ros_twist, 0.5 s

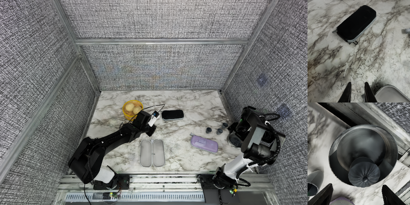R 248 -479 82, -5 -11 -99, -85 -51 10, 74. L 309 62 125, 50 -50 -71, -71 -70 0, 20. Camera -125 60 905, 63 0 -77, 0 -100 -1

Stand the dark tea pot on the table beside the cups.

right_twist: {linear: {x: -0.012, y: -0.018, z: -0.008}, angular: {x: 0.00, y: -0.01, z: -0.02}}
right_gripper: {position: 0.075}
left_twist: {linear: {x: 0.000, y: 0.000, z: 0.000}, angular: {x: 0.00, y: 0.00, z: 0.00}}
left_gripper: {position: 0.020}
